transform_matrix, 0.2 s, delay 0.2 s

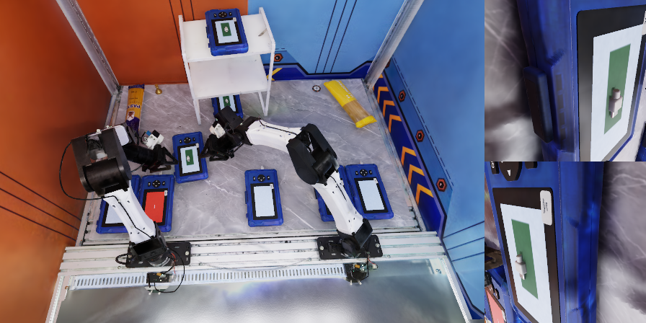R 340 156 49, -6 70 -71, 6 -71 -70, 40. L 318 288 41, 8 -68 -73, 6 -73 69, 41. Camera -179 48 912, 50 -2 -87, -4 -100 0
right matrix: 0.996 0.065 -0.062 0.340 0.090 -0.709 0.700 0.156 0.001 -0.702 -0.712 0.049; gripper: 0.040
left matrix: 0.995 0.057 0.082 0.318 0.098 -0.725 -0.682 0.288 0.021 0.686 -0.727 0.041; gripper: 0.041

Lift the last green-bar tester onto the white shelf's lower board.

right matrix: 0.996 0.049 -0.069 0.339 0.083 -0.725 0.684 0.164 -0.016 -0.687 -0.726 0.021; gripper: 0.041
left matrix: 0.995 0.071 0.072 0.321 0.101 -0.719 -0.688 0.280 0.003 0.691 -0.722 0.027
